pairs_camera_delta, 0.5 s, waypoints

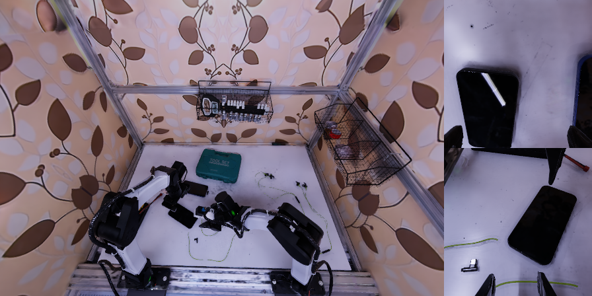R -93 339 810, -81 38 44, 1 -75 66, 33. L -214 265 875, 2 66 75, 43 -68 59, 92. Camera 896, -2 -65 -76

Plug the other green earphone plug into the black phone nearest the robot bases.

R: position x=-7 y=+43 z=-26 rotation rx=+0.9 ry=-1.3 rz=-2.4 grip=+1 | L: position x=-26 y=+27 z=-8 rotation rx=+2.1 ry=+0.0 rz=+4.9
